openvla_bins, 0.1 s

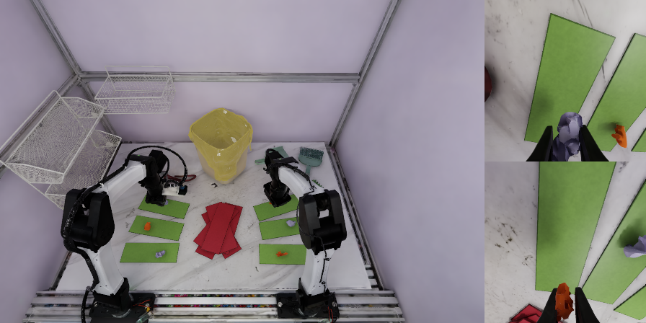R 131 169 940, -1 63 78, 47 69 -55, 14. L -329 163 941, -1 63 77, 7 77 -63, 22. Camera 905, 1 -63 -78

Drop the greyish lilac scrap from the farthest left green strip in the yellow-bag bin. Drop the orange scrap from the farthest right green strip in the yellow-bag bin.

128 128 128 128 128 128 0 128 128 128 128 128 128 1
